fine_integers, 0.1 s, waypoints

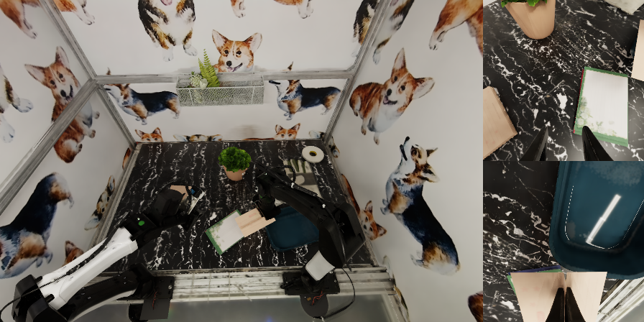R 224 -151 120, 0 -5 -100, -89 -45 2, 2. L 229 112 162, 53 -48 -70, -67 -74 -1, 36. Camera -128 -49 884, 64 -1 -77, -3 -100 -1
22441,-15055,12037,26372,-16309,384,210,22871,11229,16160,24881,-9648,10460,3551

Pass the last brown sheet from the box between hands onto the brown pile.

22875,-7724,12631,26615,-16206,272,0,19329,7421,17596,22953,-12057,9866,3598
